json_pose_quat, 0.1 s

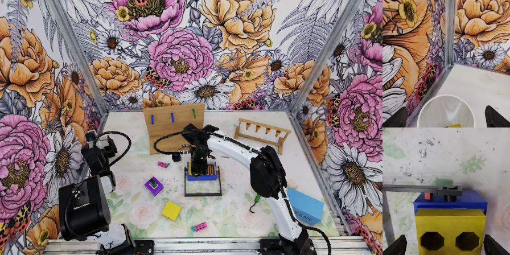R 318 38 69, -1 16 -99, 100 1 -1, 79. L 393 465 172, 91 38 -14, 39 -92 0, 81. Camera -134 67 880, 65 -1 -76, -1 -100 0
{"right": {"position": [0.318, 0.038, 0.069], "rotation": [0.062, -0.701, -0.708, -0.054], "gripper": 0.079}, "left": {"position": [0.393, 0.465, 0.172], "rotation": [0.128, -0.740, -0.149, -0.643], "gripper": 0.081}}

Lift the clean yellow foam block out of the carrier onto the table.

{"right": {"position": [0.325, 0.036, 0.068], "rotation": [0.060, -0.704, -0.705, -0.059]}, "left": {"rotation": [0.129, -0.740, -0.150, -0.643], "gripper": 0.080}}
